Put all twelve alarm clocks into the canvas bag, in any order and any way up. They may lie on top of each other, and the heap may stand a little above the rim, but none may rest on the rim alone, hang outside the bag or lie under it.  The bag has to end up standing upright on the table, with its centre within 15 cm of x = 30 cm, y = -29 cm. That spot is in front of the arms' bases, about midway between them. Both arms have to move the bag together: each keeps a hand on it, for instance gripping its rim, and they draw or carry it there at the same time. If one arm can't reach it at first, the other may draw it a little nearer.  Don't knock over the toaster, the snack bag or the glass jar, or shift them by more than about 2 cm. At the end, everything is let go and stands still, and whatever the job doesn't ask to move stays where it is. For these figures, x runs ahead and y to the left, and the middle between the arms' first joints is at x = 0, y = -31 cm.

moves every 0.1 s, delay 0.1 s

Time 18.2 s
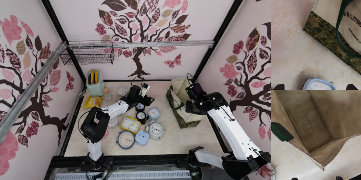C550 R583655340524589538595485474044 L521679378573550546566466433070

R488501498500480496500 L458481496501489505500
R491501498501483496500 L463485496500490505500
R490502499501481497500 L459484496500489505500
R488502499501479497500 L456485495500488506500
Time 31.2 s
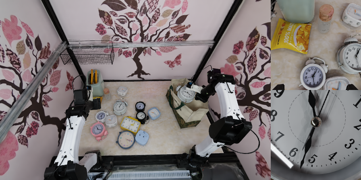C550 R599662364492597523561487578005 L424661355493573569600500510070

R511524518503508496497
R508531517503508496497
R508535517502509495497
R506521518505507496497
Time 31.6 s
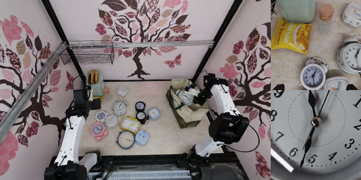C550 R600674364495598517565490575005 L424661355493573569600500510070

R506520519505507496497
R507522519506507496497
R507520517505506496497
R505526520505506496497
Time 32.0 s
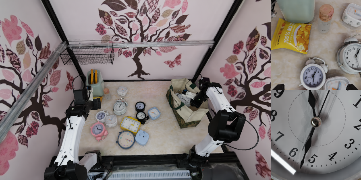C550 R600685365498599514568491573005 L424661355493573569600500510070

R504528526506506496497
R502522526507505497497
R499523528506505498497
R498520529507505498497
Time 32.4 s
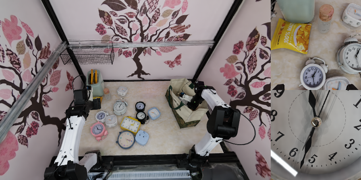C550 R600695367501599512569491571005 L424661355493573569600500510070

R497519529507505497497
R499511524506504498497
R501509519506504498497
R504507516506503499497
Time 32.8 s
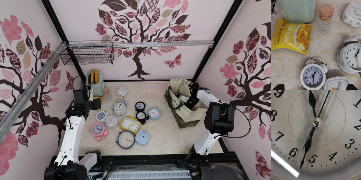C550 R598704372502599512570490570005 L424661355493573569600500510070

R504507515506503499497
R504507514506503499497
R504506514506503499497
R504504514506503499497
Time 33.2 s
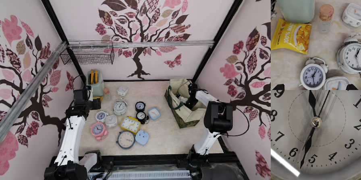C550 R598708372502599512571490570005 L424661355493573569600500510070

R504503515506503499497
R504503515506503499497
R504502514506502499497
R504502512505502499497
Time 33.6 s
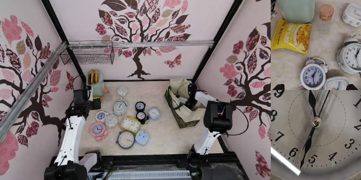C550 R598710373502599513571489570005 L424661355493573569600500510070

R504501511504503499497
R504501510504503498497
R504501509503503498497
R504500509503503498497
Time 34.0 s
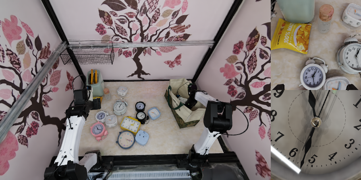C550 R598710374502599514571488569005 L424661355493573569600500510070

R504500509503502498497
R504500508503502498497
R505500506502502498497
R504499504
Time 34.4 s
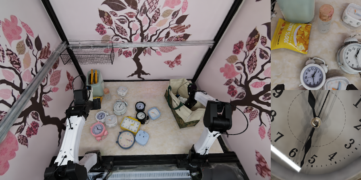C550 R597710375502599516572487569005 L424661355493573569600500510070

R503499503
R503499502
R503499502
R503498502
R503498502
R503498502
R503499502
R503499502
R503499501
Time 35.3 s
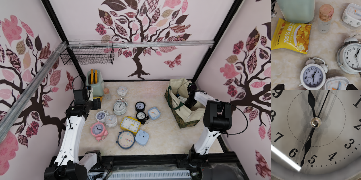C550 R598711375502599517572487568005 L424661355493573569600500510070

R502499501
hold
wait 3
R501499500501500500530
R500499500501500500530
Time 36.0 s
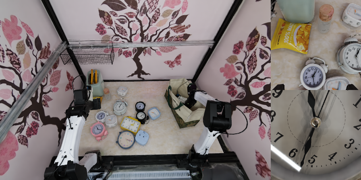C550 R598710376504598517572486568008 L424661355493573569600500510070

R498500499500499501521
R494501494498499504500
R493501493497499504500
R493501493497499504500
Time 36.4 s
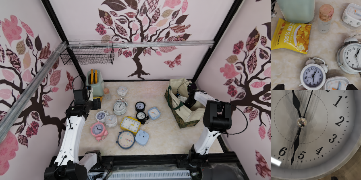C550 R599710378507598520572481567033 L424661355493573569600500510070

R494490493497499504500
R495479495498499503500
R495463497500501503500
R493451496501504502500
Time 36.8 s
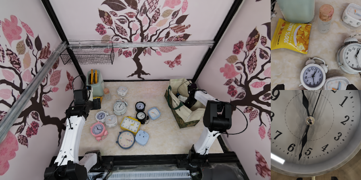C550 R598708377505598517572485568033 L424661355493573569600500510070

R490442492502507503500
R488438489503510504500
R485439486502513505500
R482442484501514506500
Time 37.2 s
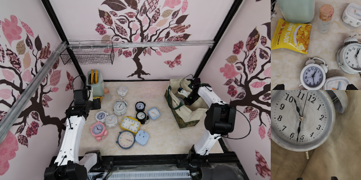C550 R598691378504598521577484561033 L424661355493573569600500510070

R481445484501516507500
R480446482501517507500
R476444479501520507487
R472441477502522508487
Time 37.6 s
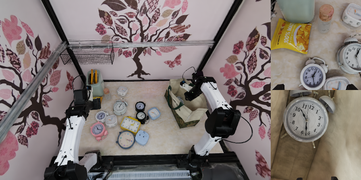C550 R593674376502597524586486549030 L424661355493573569600500510070

R466446474502525508493
R463452470501528508500
R460469469500528507500
R461483470499528506500
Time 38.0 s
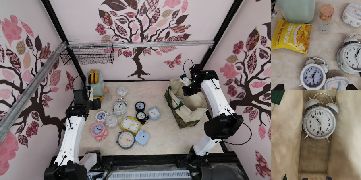C550 R581658372499596528595492529021 L424661355493573569600500510070

R469492474498525505500
R472499477498525503500
R472505478498525502500
R469508479498524502500
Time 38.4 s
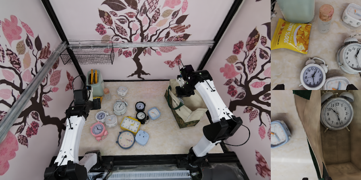C550 R568656365499597525600498509021 L424661355493573569600500510070

R470513480498523502500
R472516482498523502500
R472520484498523501500
R481512491500518501500
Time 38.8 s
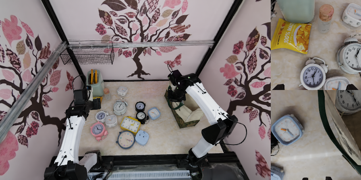C550 R556661358501598519600500491021 L424661355493573569600500510070

R481516494500518501500
R479522495499518500500
R474530493497519500500
R477526495498515499500
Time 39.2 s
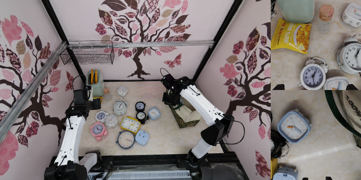C550 R548665354502599516597502475021 L424661355493573569600500510070

R478528496498516500500
R478530495497517500500
R473534493496517501500
R477530494496514500500
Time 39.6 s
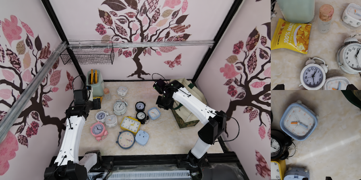C550 R540673351503599512592502462021 L424661355493573569600500510070

R477531494496514501500
R475531493496515501500
R473534491496516501500
R477531492496513501500
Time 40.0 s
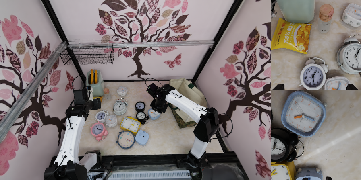C550 R532681349502600507587502450021 L424661355493573569600500510070

R481528492496513501500
R484524494497511500500
R485523494497510500500
R488522493497508499500
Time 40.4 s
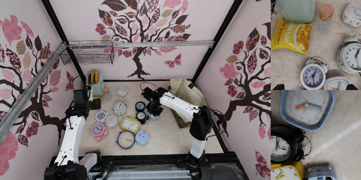C550 R525688347500600503580502440021 L424661355493573569600500510070

R491520494497507499500
R494517495498506499500
R495516495498505498500
R496515494498504498500
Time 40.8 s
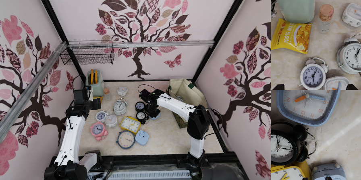C550 R522692346499600501576502435021 L424661355493573569600500510070

R495515494498503498500
R496515494498503498500
R498514495498502497500
R501513495498501497500
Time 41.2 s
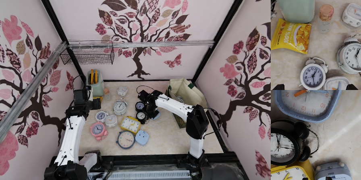C550 R520694345498600500574502432021 L424661355493573569600500510070

R502511496498500497500
R503509496499500497500
R503508496499500497500
R503509496499500496500
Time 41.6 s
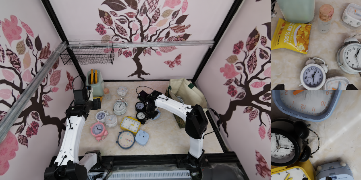C550 R519695345498600500573501431021 L424661355493573568600500510070

R503507497499499497500
R503505498
R503502500
R502500501
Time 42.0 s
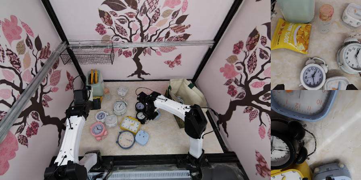C550 R520697344500600498573499432021 L424661355493573568600500510070

R501499502
R501499501
hold
hold
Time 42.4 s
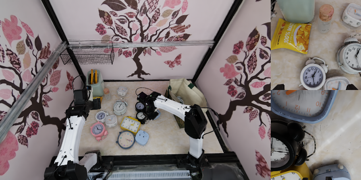C550 R520697344501600499573499432021 L424661355493573568600500510070

R499510499
R497520499500499500500
R497531499
R496534500
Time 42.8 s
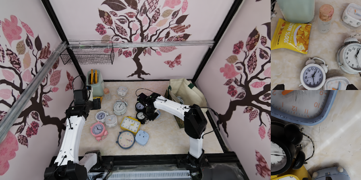C550 R520700343501600498573498432021 L424661355493573568600500510070

R495526502
R495522504
R494518505502499502500
R495519503
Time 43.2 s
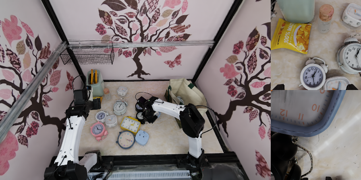C550 R520709343502600498573497432021 L424661355493573568600500510070

R496514502
R497512501
R497510501
R498511501
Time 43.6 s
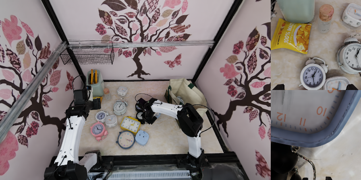C550 R520713343502600498574498432021 L424661355493573568600500510070

R499512500
R499512500
R499511500
R498509500
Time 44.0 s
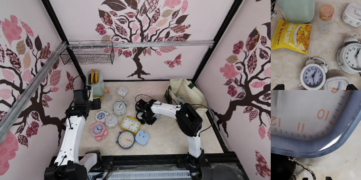C550 R520716343502600498574498432021 L424661355493573568600500510070

R499506500
R499504500
R499502500
R499502500
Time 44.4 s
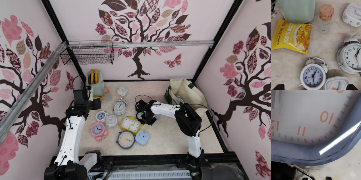C550 R520717344501600499574498432021 L424661355493573568600500510070

R500502499
R500502499
hold
hold
hold
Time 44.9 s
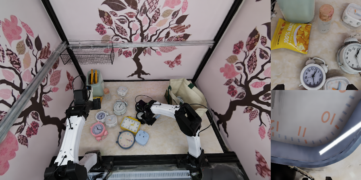C550 R519718344501600499574498433021 L424661355493573568600500510070

R500500500500500500480
R500500500500500500480
R501500499500500500492
R499500498499500501494
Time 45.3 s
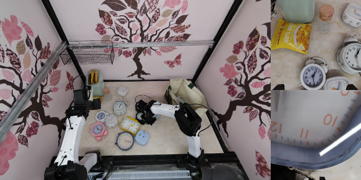C550 R520718344502600500574499433008 L424661355493573568600500510070

R500500498499500501494
R500500498499500501494
R499500498
R500500498
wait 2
R500488500
R500476501
R503458503499500500494
R505441508
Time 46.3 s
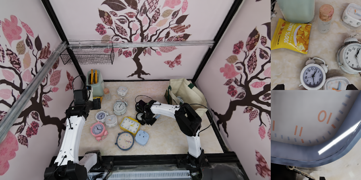C550 R520717343503600497574496433007 L424661355493573568600500510070

R511424514503499502494
R519414514505498503494
R520430511505499503494
R531433513507494501494
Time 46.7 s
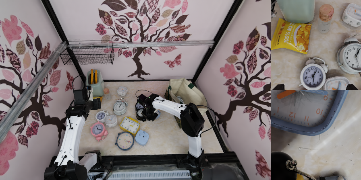C550 R521704344503600496575495435007 L424661355493573568600500510070

R540437516509489499494
R550433522512484497494
R539443521512488499494
R541440521514485499494
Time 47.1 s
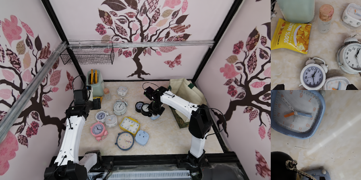C550 R532688349503600500581497441007 L424661355493573568600500510070

R545441521514482498494
R553437525515479497494
R542446521514485498494
R545446520515483498494
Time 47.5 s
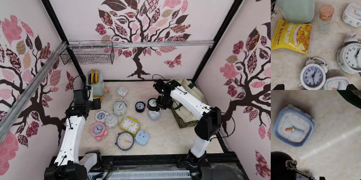C550 R545676355504600507589500454007 L424661355493573568600500510070

R548446520515480497494
R549448521514479497494
R550448522515481498494
R544451518515481497494
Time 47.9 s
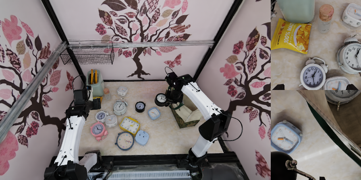C550 R559666361505599514595500468007 L424661355493573568600500510070

R530460512513484498494
R530461512513484498494
R532461514513483498494
R539458517514483498494
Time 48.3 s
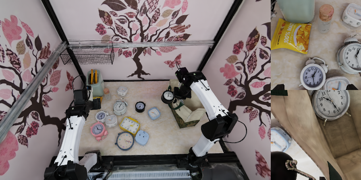C550 R570660365505598519599498484007 L424661355493573568600500510070

R530462514514486499494
R529468513512484499494
R531472514511481498494
R533471517512480498494
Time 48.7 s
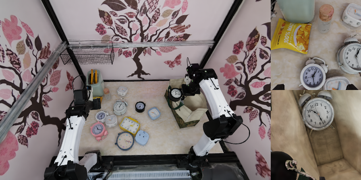C550 R581655369504597525600496497007 L424661355493573568600500510070

R540476520511479497494
R539484522508476495494
R529489520507479496494
R527497518505477495494
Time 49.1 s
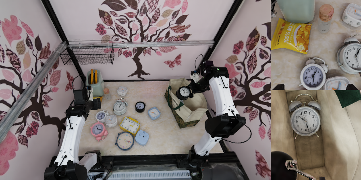C550 R595652373503596529599493514007 L424661355493573568600500510070

R525501516504474494494
R523509515504472493494
R520515515504472492494
R511524511503473491494
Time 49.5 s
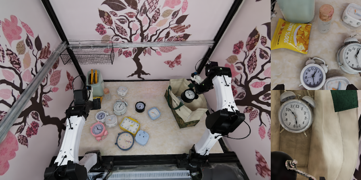C550 R603658375502597525592489537007 L424661355493573568600500510070

R506528509502474491494
R505517509504480493494
R504512508506482492494
R502513507506482491494
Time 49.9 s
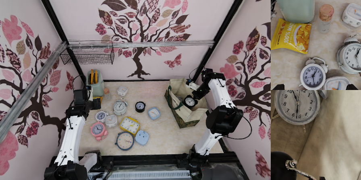C550 R604672374501599517580489559007 L424661355493573568600500510070

R501513504505485491494
R499512503505485491494
R498512505507485491494
R499508504507488493494
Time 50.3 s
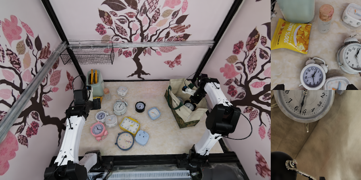C550 R603684372504599512569488571007 L424661355493573568600500510070

R500510504506488493494
R501513504506488493494
R501510504507489493494
R502512503506489493494
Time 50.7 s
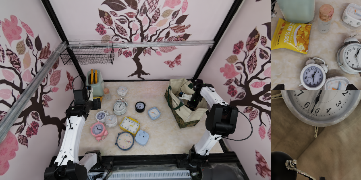C550 R602696369507599509559488580007 L424661355493573568600500510070

R503510505507490494494
R504509506507491494494
R504500508507493495494
R504497511508495496494
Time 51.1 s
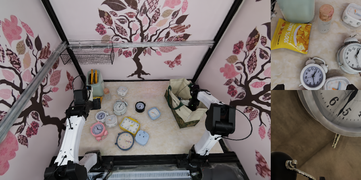C550 R602705366510599507550489586007 L424661355493573568600500510070

R503497513508497497494
R503500510507499498494
R502500510506499498494
R502499510506500499494
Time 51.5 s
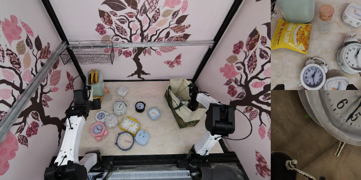C550 R602709367511599510547486587007 L424661355493573568600500510070

R502499510505500499494
R502500508504500499494
R502501507504500499494
R502503507503500499494
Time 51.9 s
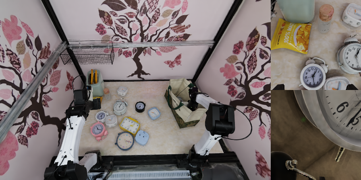C550 R602710367512599512547484587007 L424661355493573568600500510070

R502501507503500499494
R502498508503500499494
R502496507503500499494
R502495507503500499494
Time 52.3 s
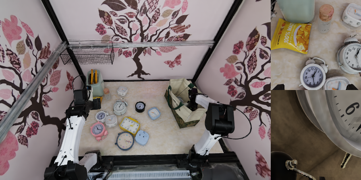C550 R602712367512599512547484587007 L424661355493573568600500510070

R502495506
R502495505
R502495505
R501495504
R501495504
R501495504
R501495504
R501495504
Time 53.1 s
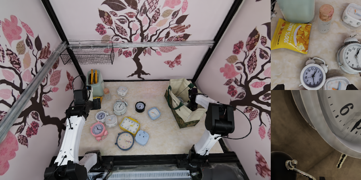C550 R602712368512598513547483587007 L424661355493573568600500510070

R501496504
R500497502
R500498501
hold
